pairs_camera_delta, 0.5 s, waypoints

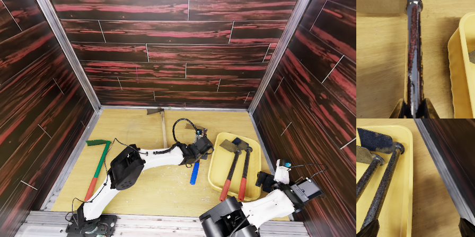R 409 266 696, 21 -6 98, 94 28 -18, 89. L 126 168 870, 34 -2 94, 94 8 -34, 20. Camera 826, 0 -68 -73

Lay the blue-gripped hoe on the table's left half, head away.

R: position x=+0 y=+0 z=+0 grip=+1 | L: position x=-195 y=-18 z=-18 rotation rx=+1.1 ry=-5.6 rz=-7.5 grip=-20
